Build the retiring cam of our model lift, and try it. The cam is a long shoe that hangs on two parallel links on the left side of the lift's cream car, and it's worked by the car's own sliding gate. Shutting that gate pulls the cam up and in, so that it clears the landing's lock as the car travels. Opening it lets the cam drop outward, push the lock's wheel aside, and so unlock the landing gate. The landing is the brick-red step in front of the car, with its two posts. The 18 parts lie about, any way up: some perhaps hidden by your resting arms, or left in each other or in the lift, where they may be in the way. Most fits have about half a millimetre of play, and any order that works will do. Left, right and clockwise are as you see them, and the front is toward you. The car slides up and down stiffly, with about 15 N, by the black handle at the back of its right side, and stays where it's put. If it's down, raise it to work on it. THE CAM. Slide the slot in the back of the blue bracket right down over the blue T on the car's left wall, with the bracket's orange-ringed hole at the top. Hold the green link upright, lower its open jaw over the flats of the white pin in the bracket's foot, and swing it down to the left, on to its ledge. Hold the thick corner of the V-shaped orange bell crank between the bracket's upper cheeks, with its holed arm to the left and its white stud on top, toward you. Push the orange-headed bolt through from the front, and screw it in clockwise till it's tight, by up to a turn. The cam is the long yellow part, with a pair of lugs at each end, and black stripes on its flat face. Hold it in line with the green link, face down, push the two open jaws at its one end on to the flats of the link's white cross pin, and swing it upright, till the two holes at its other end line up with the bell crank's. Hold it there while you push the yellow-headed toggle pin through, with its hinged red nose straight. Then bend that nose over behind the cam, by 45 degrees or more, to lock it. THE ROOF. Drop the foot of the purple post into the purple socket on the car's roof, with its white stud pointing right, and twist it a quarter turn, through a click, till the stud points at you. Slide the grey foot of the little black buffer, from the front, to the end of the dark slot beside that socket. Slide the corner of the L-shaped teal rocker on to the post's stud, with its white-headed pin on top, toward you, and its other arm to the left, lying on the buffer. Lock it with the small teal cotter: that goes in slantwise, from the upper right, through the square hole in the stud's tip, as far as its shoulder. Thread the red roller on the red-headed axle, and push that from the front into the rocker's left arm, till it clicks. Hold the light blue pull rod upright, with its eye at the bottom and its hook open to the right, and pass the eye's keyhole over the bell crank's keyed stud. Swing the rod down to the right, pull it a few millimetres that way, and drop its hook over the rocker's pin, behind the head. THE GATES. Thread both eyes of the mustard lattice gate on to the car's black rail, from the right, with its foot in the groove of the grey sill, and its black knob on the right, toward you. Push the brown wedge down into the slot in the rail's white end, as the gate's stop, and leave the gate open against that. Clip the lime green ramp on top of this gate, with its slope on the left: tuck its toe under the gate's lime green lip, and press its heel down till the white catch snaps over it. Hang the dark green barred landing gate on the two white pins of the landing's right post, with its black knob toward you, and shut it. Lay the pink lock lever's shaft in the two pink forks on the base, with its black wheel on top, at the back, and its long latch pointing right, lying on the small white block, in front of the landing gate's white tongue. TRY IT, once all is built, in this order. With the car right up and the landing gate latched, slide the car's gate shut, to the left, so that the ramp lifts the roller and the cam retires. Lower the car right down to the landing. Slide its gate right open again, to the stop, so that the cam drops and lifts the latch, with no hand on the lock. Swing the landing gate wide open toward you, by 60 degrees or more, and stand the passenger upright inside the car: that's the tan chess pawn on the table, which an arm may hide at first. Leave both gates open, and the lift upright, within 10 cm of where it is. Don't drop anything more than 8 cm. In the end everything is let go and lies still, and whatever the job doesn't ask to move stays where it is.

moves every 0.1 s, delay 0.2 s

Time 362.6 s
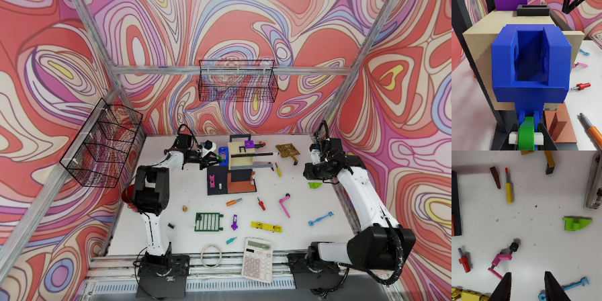C551 R593675360495591541600504501031 L496681385596528507507500400017

L499497499
L500498499
hold
hold
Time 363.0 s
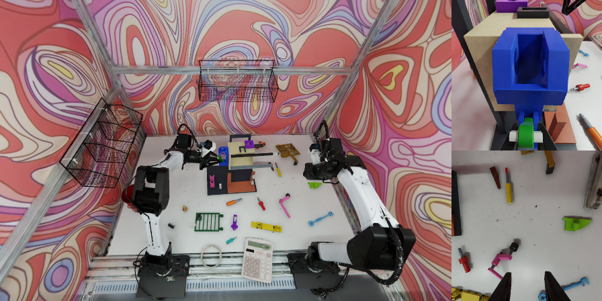C551 R593675360495591541600504501031 L496680385596528507507500400017

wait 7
L496502500
L492502499
L493502499
L492502499
